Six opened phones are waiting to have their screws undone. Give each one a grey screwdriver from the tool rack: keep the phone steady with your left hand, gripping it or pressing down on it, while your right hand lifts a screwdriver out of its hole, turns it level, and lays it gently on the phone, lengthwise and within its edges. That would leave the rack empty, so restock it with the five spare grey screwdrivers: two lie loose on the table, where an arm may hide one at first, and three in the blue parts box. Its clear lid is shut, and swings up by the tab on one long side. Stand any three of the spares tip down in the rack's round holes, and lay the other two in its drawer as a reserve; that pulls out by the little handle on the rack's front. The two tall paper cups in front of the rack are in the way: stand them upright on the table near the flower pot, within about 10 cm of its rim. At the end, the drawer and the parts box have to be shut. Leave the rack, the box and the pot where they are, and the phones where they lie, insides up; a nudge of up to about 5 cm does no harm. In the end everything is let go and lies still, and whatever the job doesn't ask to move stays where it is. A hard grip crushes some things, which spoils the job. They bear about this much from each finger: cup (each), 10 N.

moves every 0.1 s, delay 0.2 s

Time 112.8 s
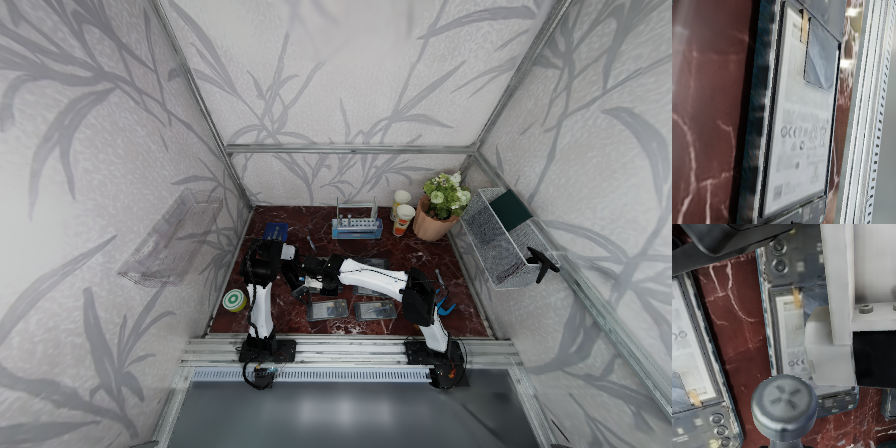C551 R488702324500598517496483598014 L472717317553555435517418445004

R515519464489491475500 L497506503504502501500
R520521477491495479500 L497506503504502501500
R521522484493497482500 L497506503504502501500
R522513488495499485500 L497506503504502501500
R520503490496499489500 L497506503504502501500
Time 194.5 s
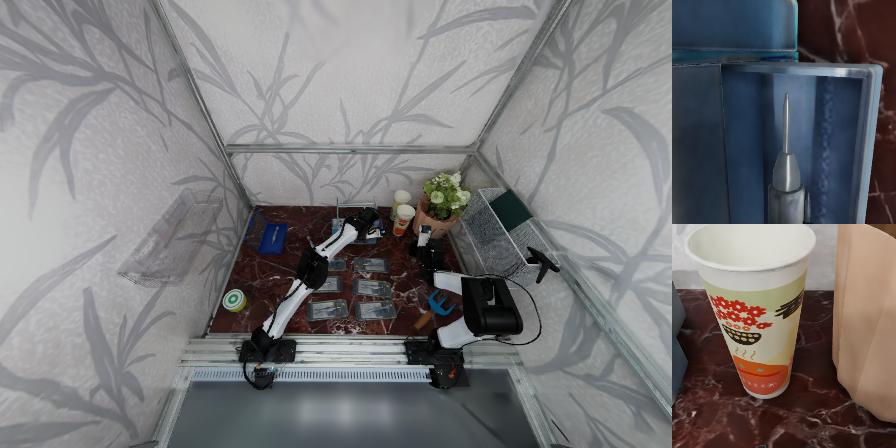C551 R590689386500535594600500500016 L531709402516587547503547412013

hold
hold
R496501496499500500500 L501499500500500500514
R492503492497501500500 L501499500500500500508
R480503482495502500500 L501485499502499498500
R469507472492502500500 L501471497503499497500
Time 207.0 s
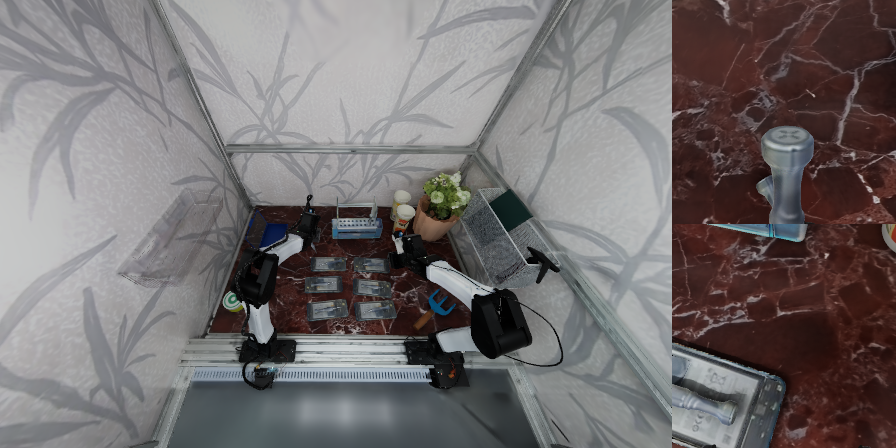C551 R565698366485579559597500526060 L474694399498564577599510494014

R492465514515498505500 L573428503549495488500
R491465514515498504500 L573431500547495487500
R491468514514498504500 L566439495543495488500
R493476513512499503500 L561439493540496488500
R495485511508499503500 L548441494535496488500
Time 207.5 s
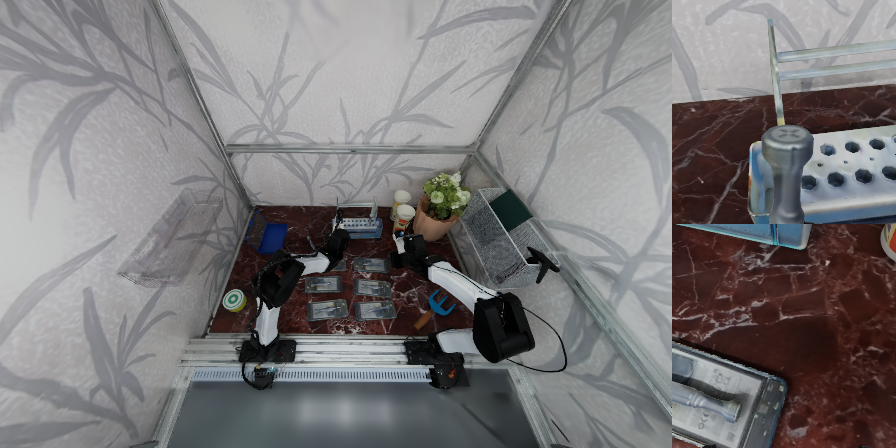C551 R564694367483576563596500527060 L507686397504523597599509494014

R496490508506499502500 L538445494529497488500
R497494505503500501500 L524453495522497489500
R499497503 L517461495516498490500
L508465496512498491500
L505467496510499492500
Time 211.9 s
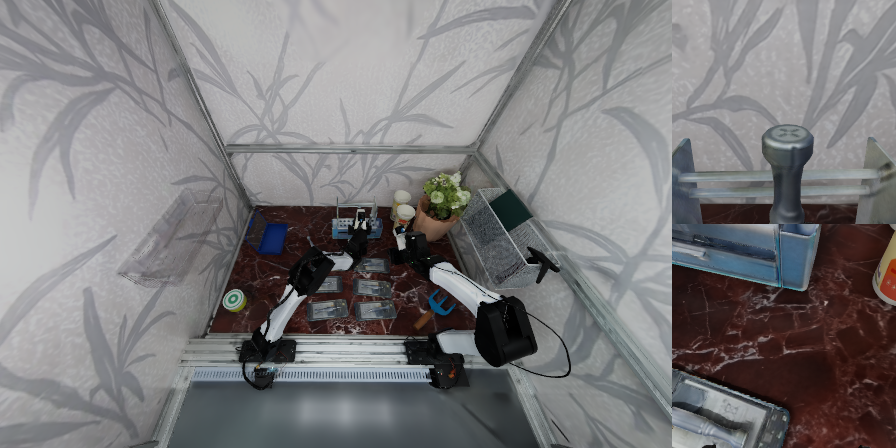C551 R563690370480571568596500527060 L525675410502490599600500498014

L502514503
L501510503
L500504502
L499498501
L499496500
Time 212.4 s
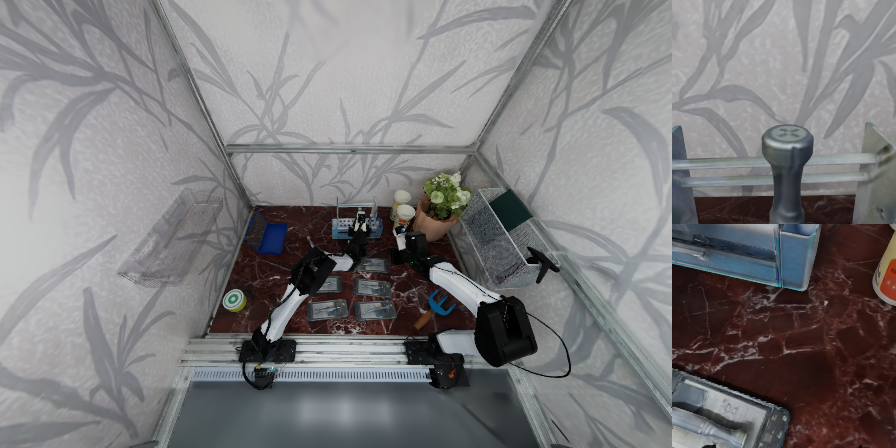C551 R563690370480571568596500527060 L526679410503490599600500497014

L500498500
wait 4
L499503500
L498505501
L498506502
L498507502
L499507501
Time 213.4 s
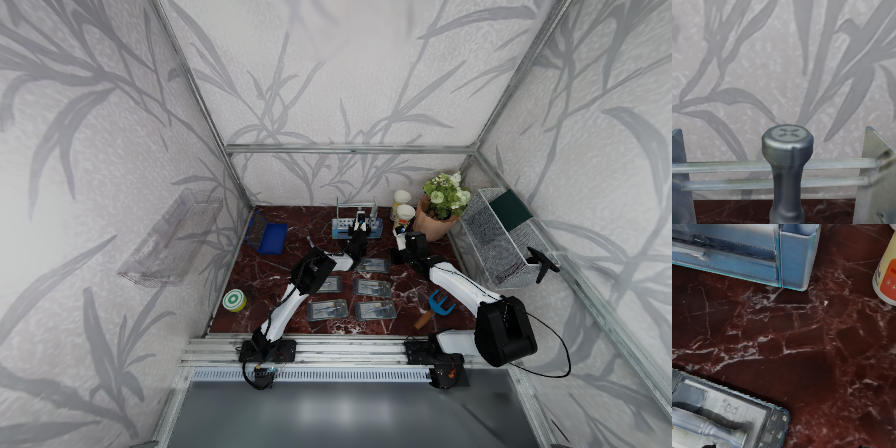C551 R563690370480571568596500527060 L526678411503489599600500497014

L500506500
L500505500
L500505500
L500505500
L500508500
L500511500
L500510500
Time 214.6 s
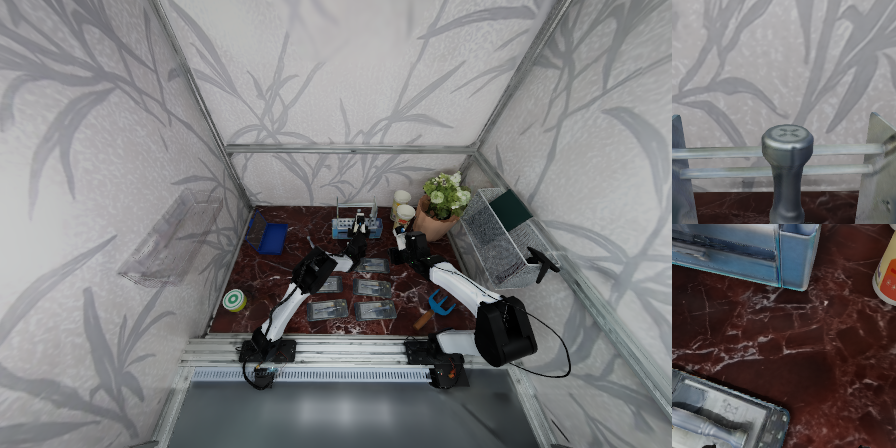C551 R563690370480571568596500527060 L525683411503490599600500497014

L500506500
L500506500
L500507501
L500506501
L500507501
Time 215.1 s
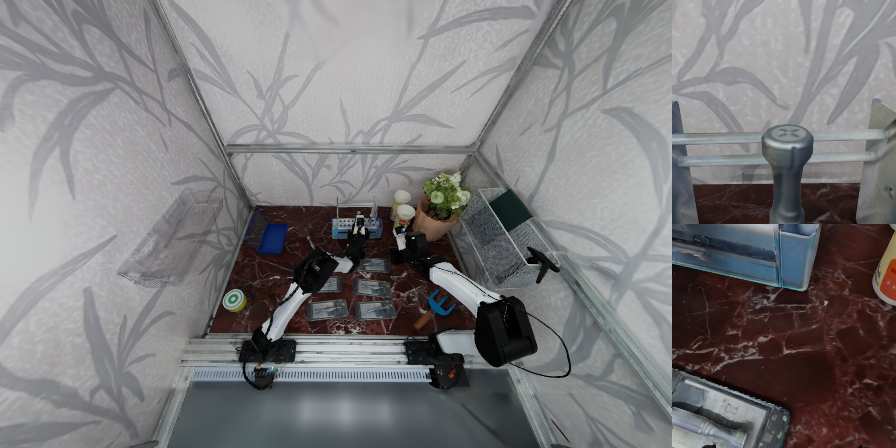C551 R563690370480571568596500527060 L526687411503490599600500497014

L500506501
L500504501
L499505501
L499507501
L500507501
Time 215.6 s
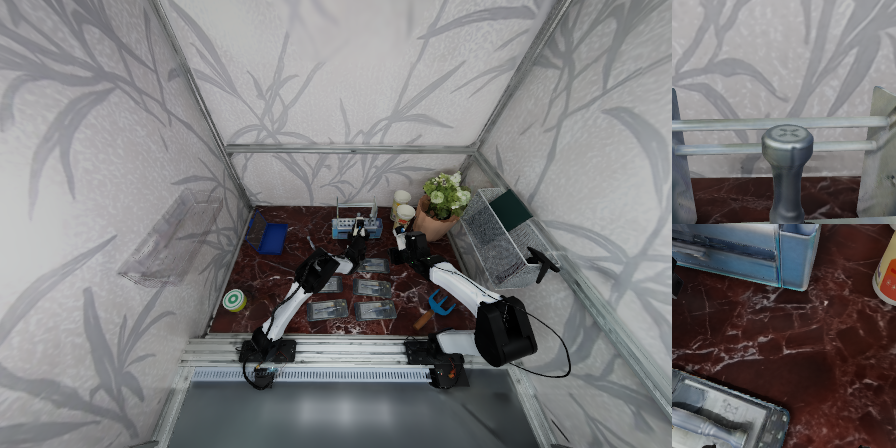C551 R563690370480571568596500527060 L526689411503490599600500497014

L500507501
L500504500
hold
hold
hold
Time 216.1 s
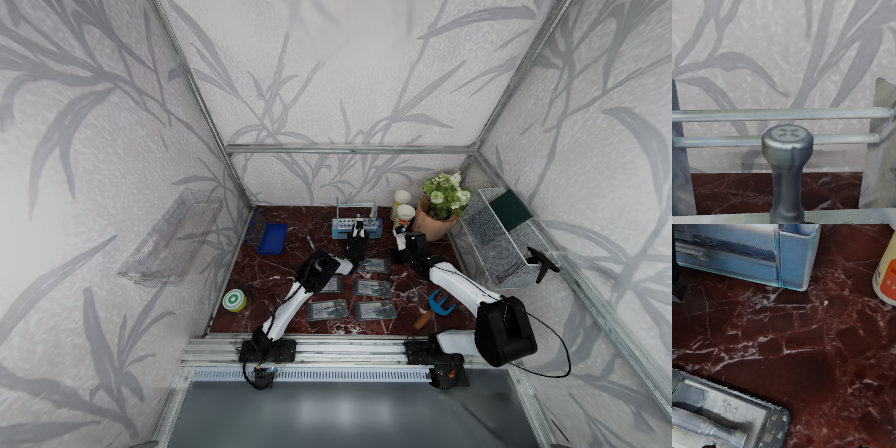C551 R563690370480571568596500527060 L525691411503490599600500497014

L500499500500500500517
L500499500500500500517
L501499500500500500511
hold
hold
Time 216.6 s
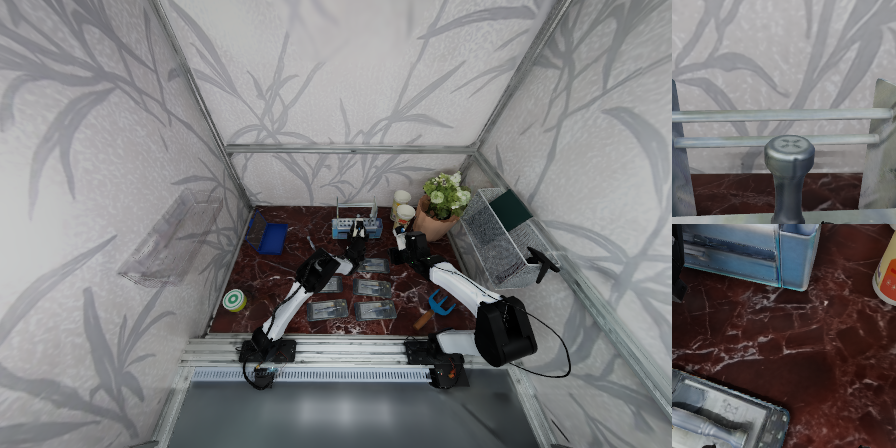C551 R563690370480571568596500527060 L525691411503490599600500497029

hold
L499489494501499499500
L498478487503499497500
L497476476503499497500
L494474468502498497500
L495470461500499498500
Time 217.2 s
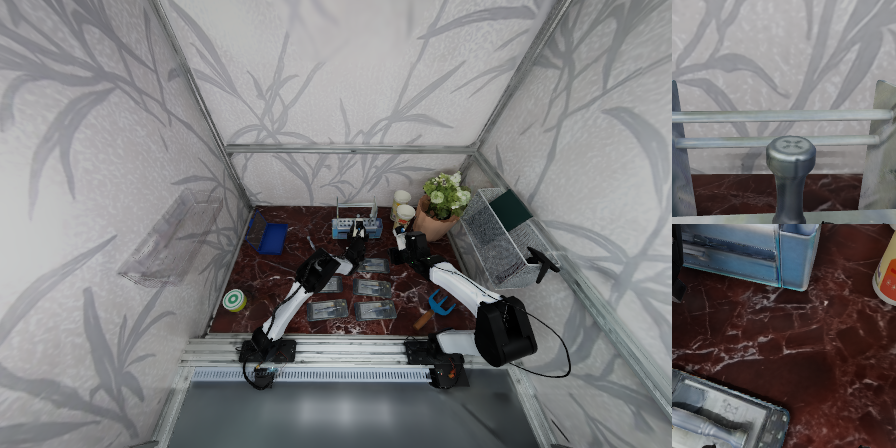C551 R563690370480571568596500527060 L524692410503490599600500497029

L493469459499499499500
L471476472491497504506
L449485486484494508506
L430493496478492512509
L416498503475490514507
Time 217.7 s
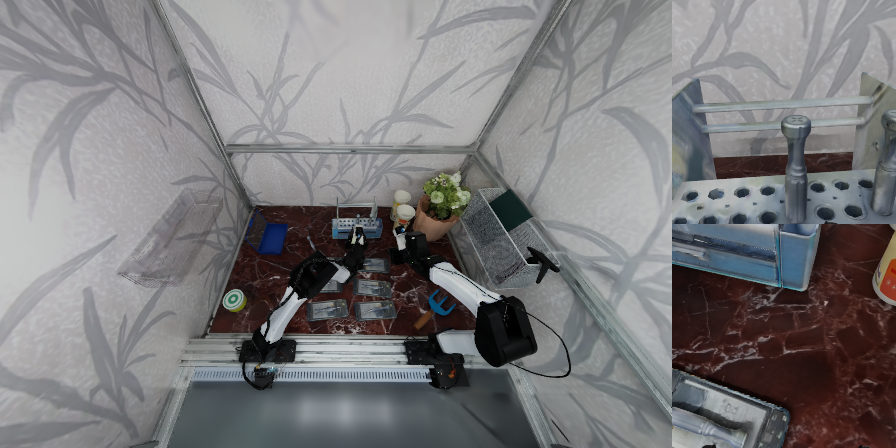C551 R563690370480571568596500527060 L517686397503500600600507497036

L413506502472490516509
L416511498470492517506
L420514494468493517509
L420515491468494517506
L419514490468494518509
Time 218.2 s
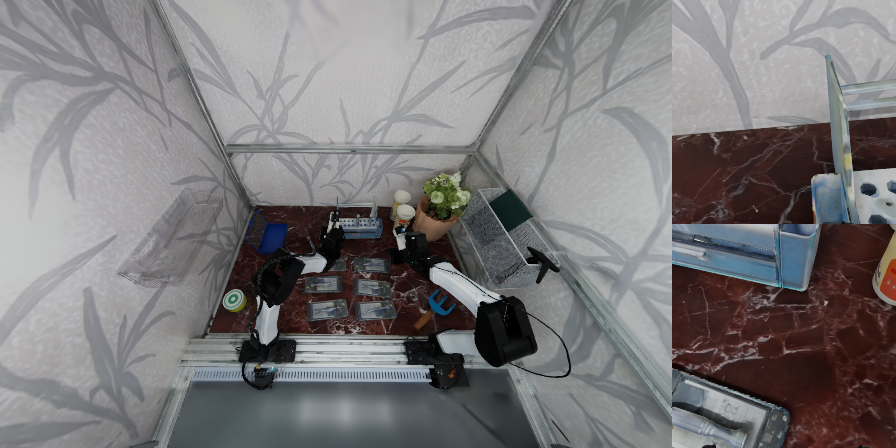C551 R563690370480571568596500527060 L486681401487525596597522507049

L419509490468494518506
L421507492468494518509
L422507492468494517506
L422507490468494517509
L421508489467494517507
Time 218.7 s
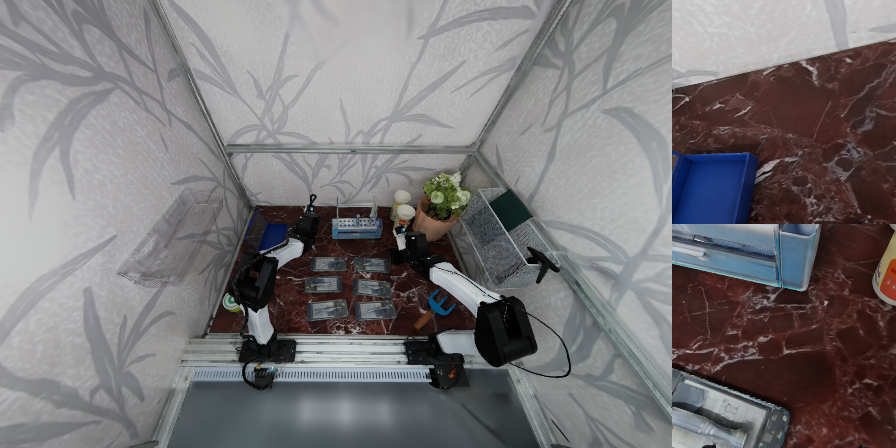C551 R563690370480571568596500527060 L452684403468552579590543508063

L423510490468494516509
L425513490467494515506
L436512490472495513506
L447508491476495511500
L465506490483497508500
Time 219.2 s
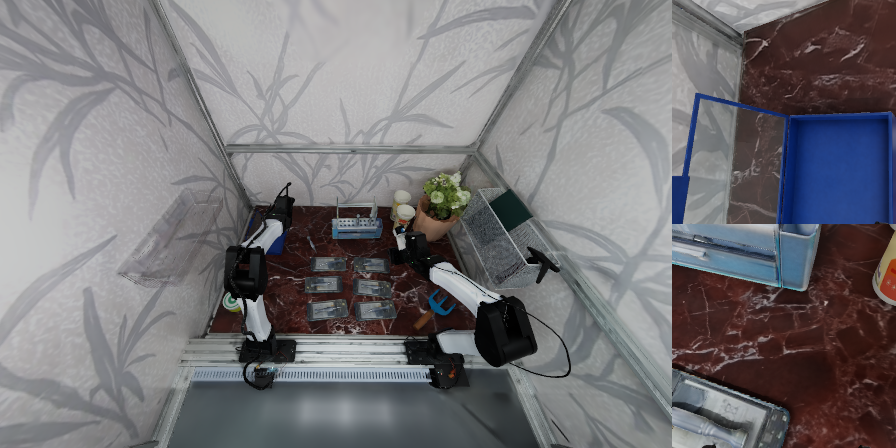C551 R563690370480571568596500527060 L420682406451566557581558503076

L476503492488497506500
L486503491491498505500
L491502492494498504500
L494503492495498503500
L494502492496498503500
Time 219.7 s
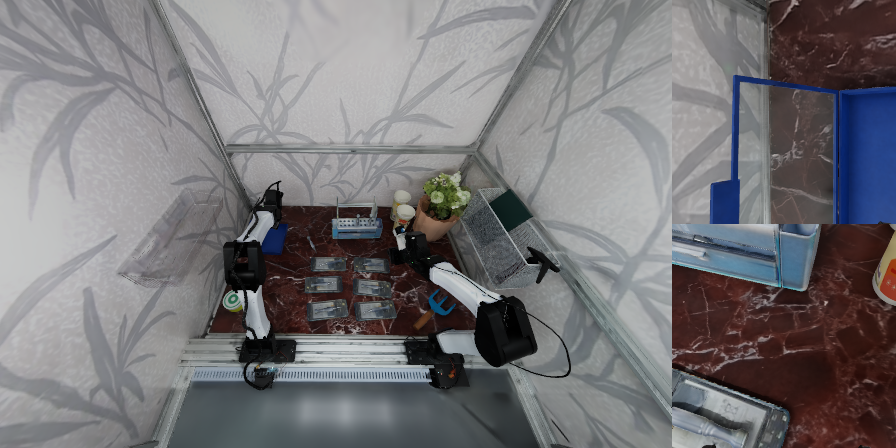C551 R563690370480571568596500527060 L411682407447570548578562497077

L494502492496497503500
L494502493497497503500
L495501494497498502500
L496501496
L497501498
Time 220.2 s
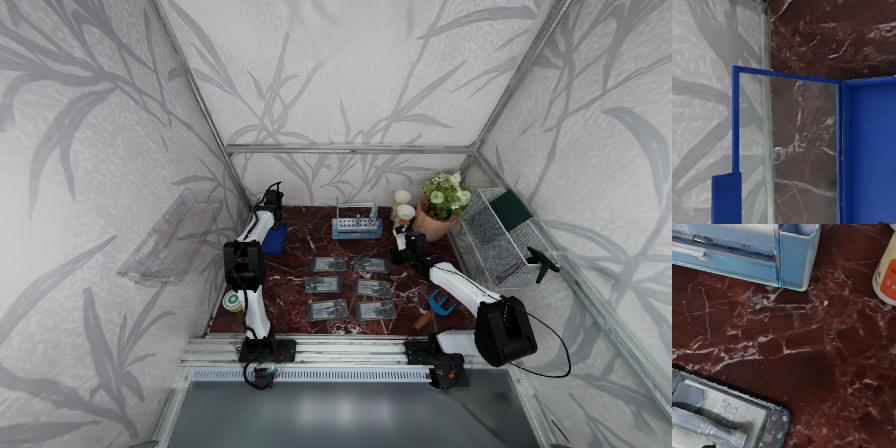C551 R563690370480571568596500527060 L411683405445570545577563496077

hold
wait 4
L494501503501501500500
L486503504
L476506505
L471510506501502500500
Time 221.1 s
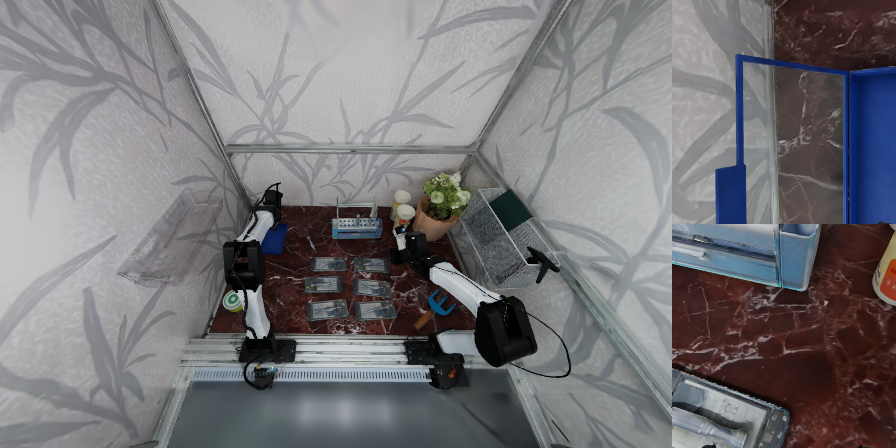C551 R563690370480571568596500527060 L408683404443570544577564496077

L474513506502503499500
L479516505502503499500
L490521504501503499500
L498524504501503499500
L505526503500503498500
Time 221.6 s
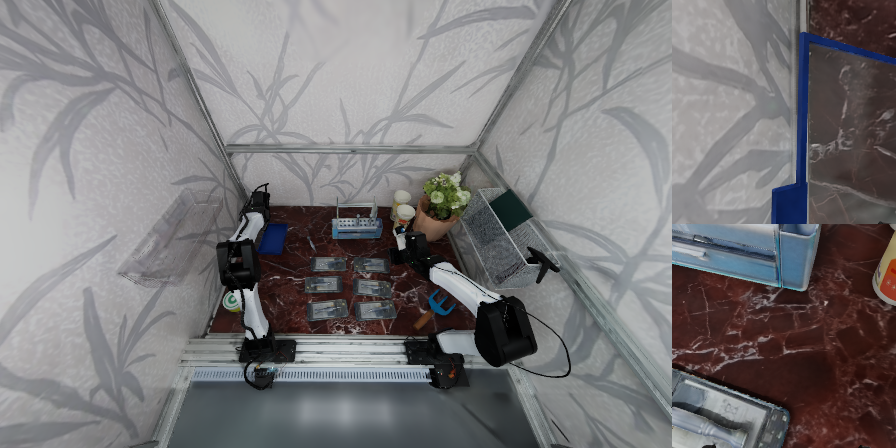C551 R563690370480571568596500527060 L395686405441568543576565499077

L507526501500502497500
L515518500500501496500
L524510499500501495500
L530503499501501496495
L534500498500501497495
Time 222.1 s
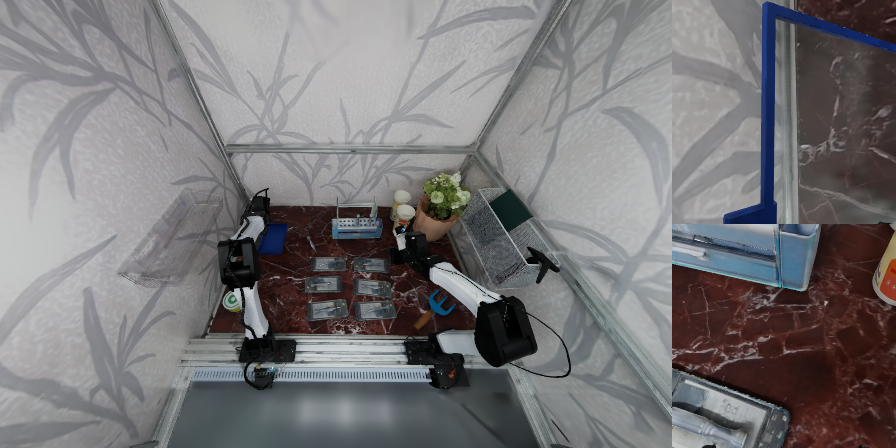C551 R563690370480571568596500527060 L397692404442570543577564499076

L536497498501500501490
L535494496502498505490
L542498496502499509490
L546502495502499512490
L543512494502498515490
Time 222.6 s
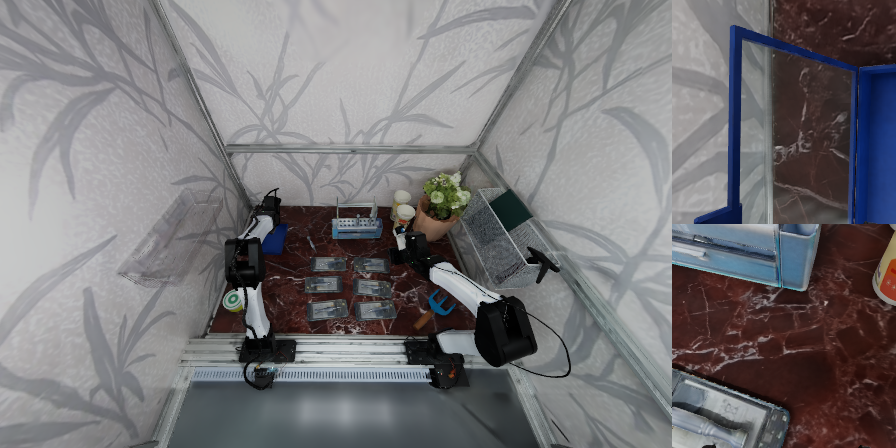C551 R563690370480571568596500527060 L411691405439566544573568498060

L538519495503498516490
L529530496503497515490
L523535496502497514490
L517533496503497512490
L512528497503498511490
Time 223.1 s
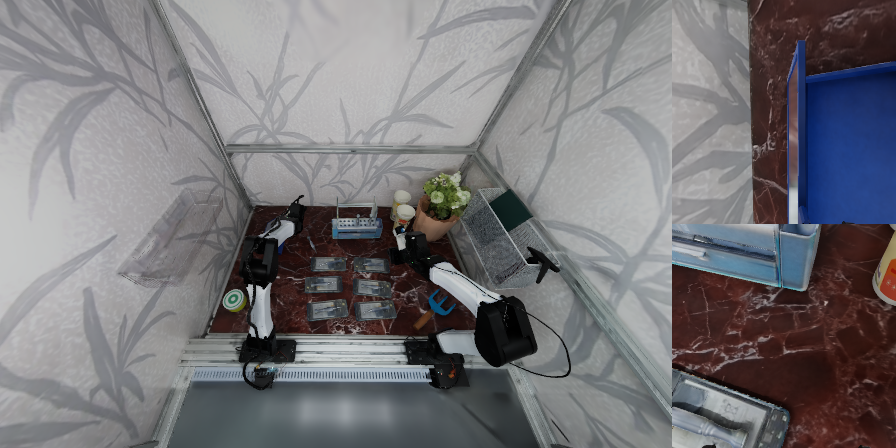C551 R563690370480571568596500527060 L426701405429555545560580496041

L509523497504498509490
L507520497504498507491
L506519496503499506495
L506519495502499505500
L505514495501499504500
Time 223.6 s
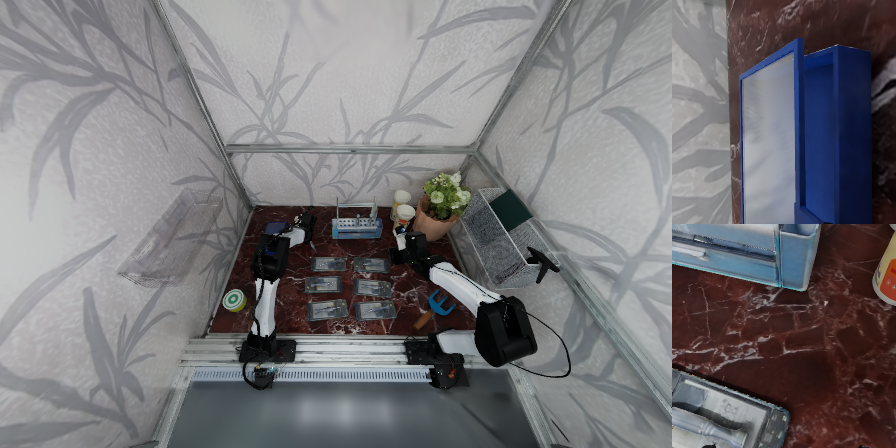C551 R563690370480571568596500527060 L430709405425548545553585497027

L504508495
L503503496
L503501496
L503501496
L502501496
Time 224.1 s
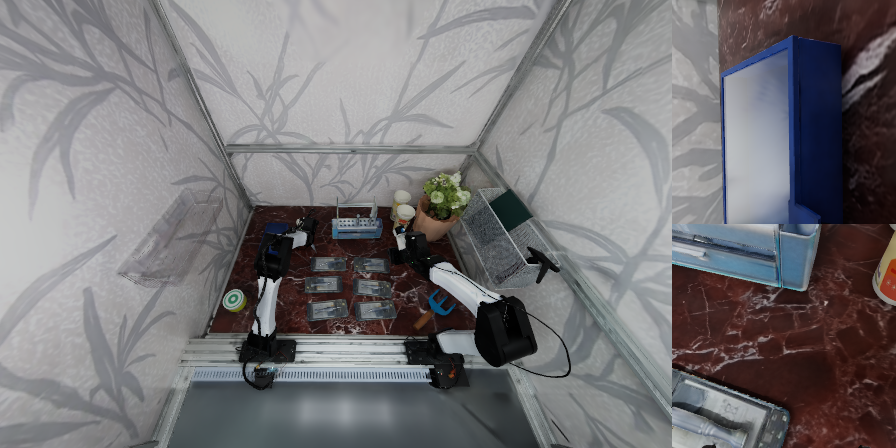C551 R563690370480571568596500527060 L430713404424547544551586496027

L502501496
L501502497
L501501498
hold
hold
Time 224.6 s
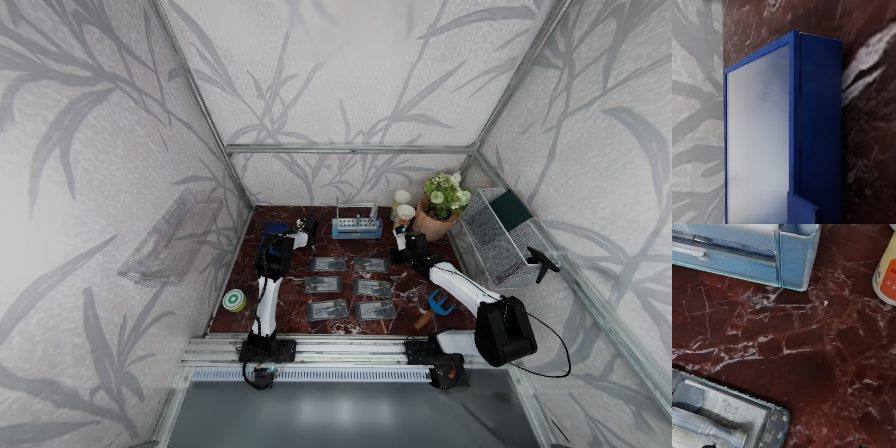C551 R563690370480571568596500527060 L431713404422545545549587498027

L507498501501500499500
L514494502502499498500
L522489500501499499500
L526485500
L525475497499499498500
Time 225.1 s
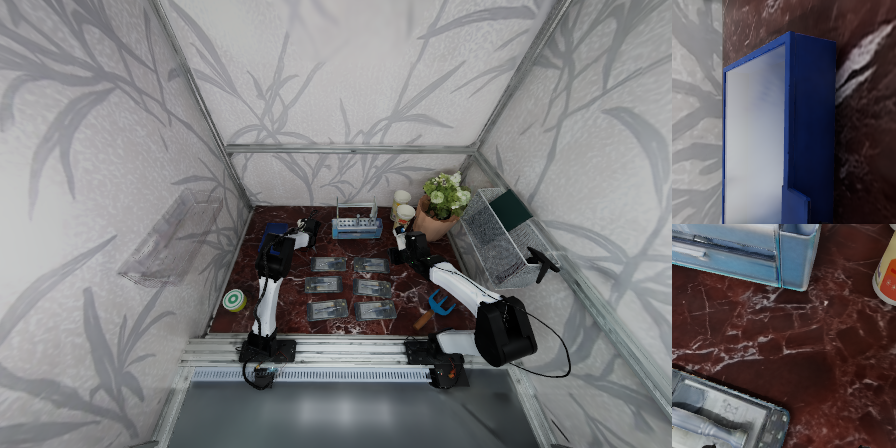C551 R563690370480571568596500527060 L434712404423545545550586500027

L522467494498498497500
L520479492495495490500
L520492491493493482500
L520508491491490471500
L520523489488489464500
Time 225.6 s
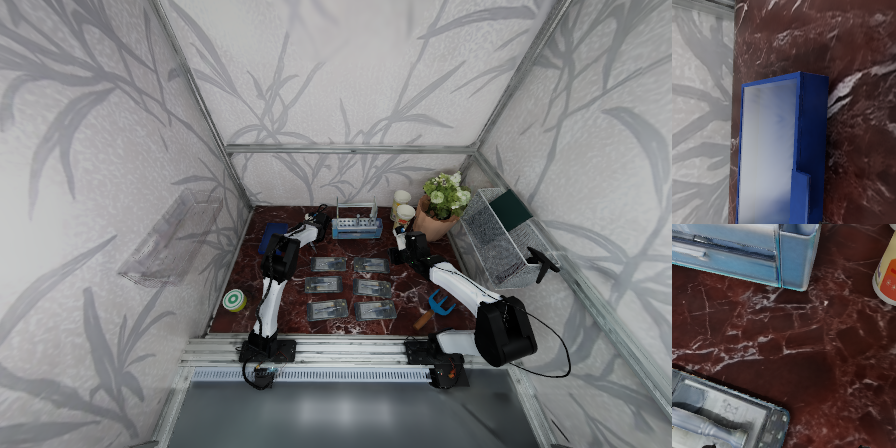C551 R563690370480571568596500527060 L445701405426549546557582505027

L519528486486487462500
L518525484486486462500
L517518480485482460504
L520513476483479458500
L525509472481476456500
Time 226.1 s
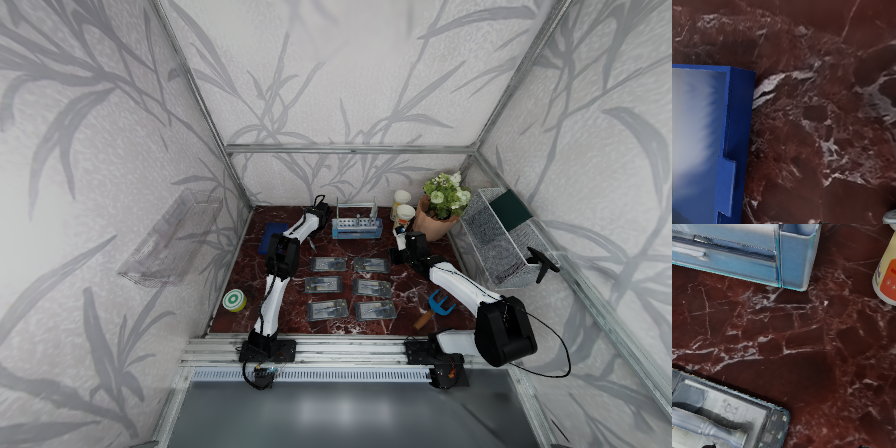C551 R563690370480571568596500527060 L454706406448579533585551510028

L530506468480474454500
L530504465478474455500
L530500466478474456500
L524499471481479464500
L518498475484484472500
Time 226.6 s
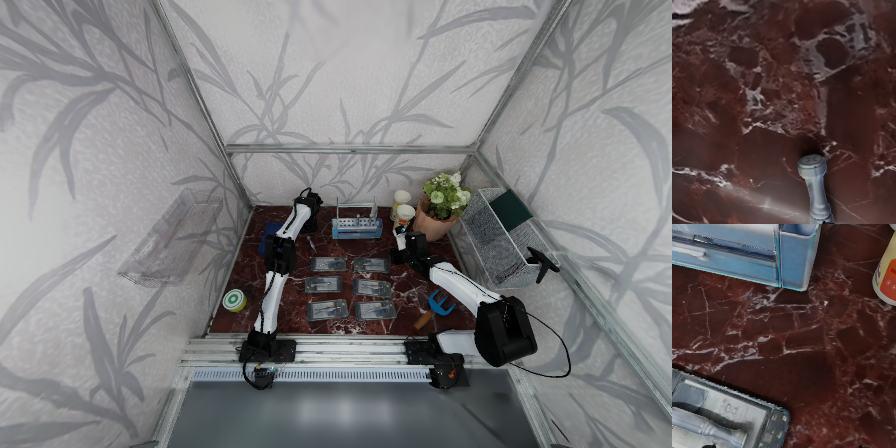C551 R563690370480571568596500527060 L462706402489599512594506534030

L513498481488491482500
L510498486492495488500
L506498489494498492500
L503498491495499494500
L502498492496499496500
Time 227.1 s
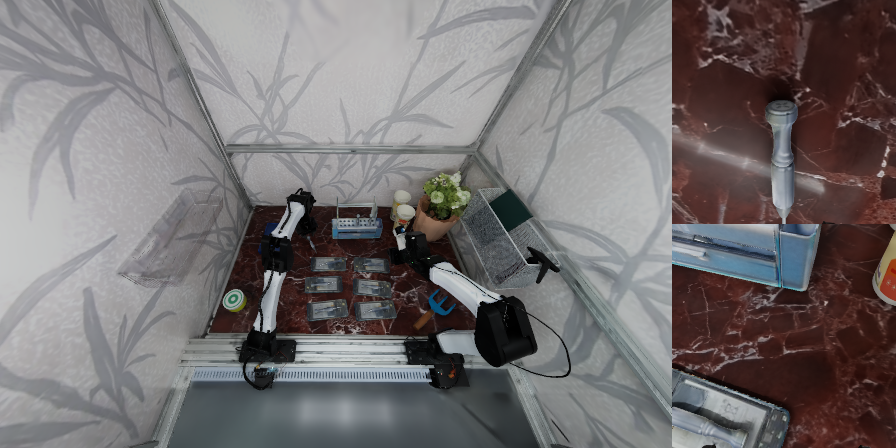C551 R563690370480571568596500527060 L466706398509600502588491546030

L501498492496500496500
L499498493496500497500
L499498494497500498500
L499499496
hold
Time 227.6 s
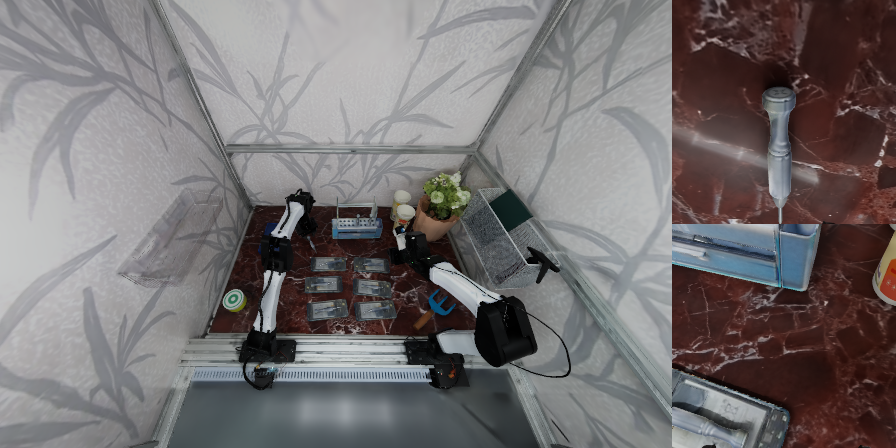C551 R563690370480571568596500527060 L466706396512599498587490548030

hold
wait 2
L501510500498501501500
L503520499496501501500
L504528498495501502500
L504533498494501502500
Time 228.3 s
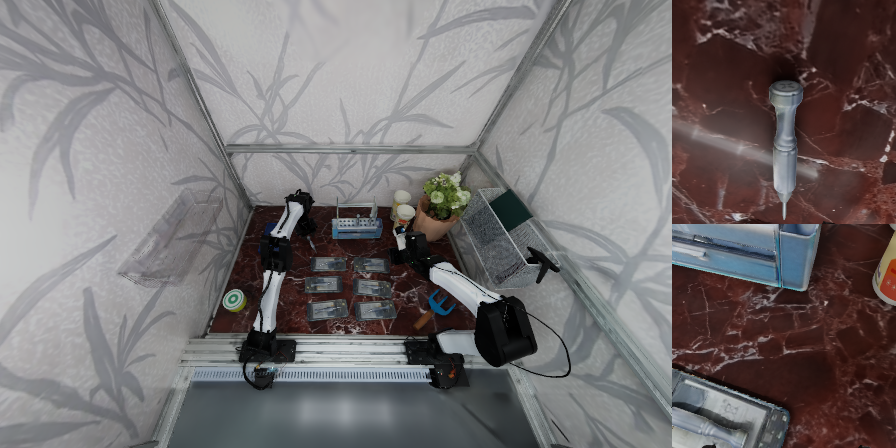C551 R563690370480571568596500527060 L466707396512599497587491548030

L503524500496500502500
L502515501
L503505503
L503500504
L503500504
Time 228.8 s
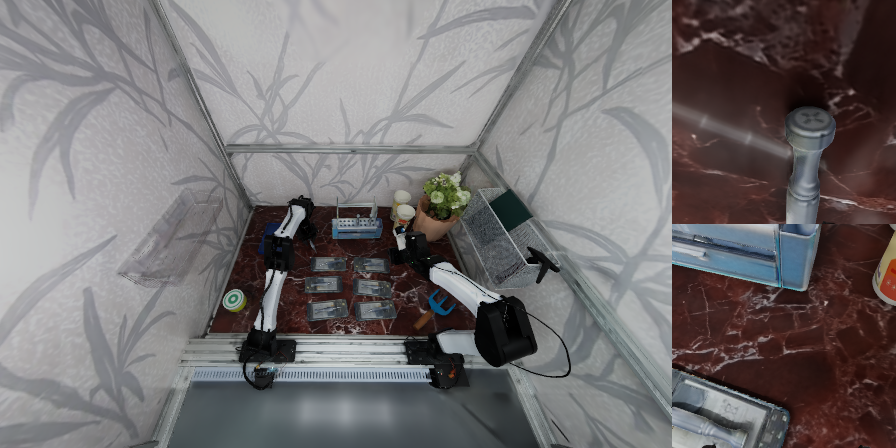C551 R563690370480571568596500527060 L465715394511599490587495548030

L503500503
L504506502501500500500
L504511502
L503516501
L502518500
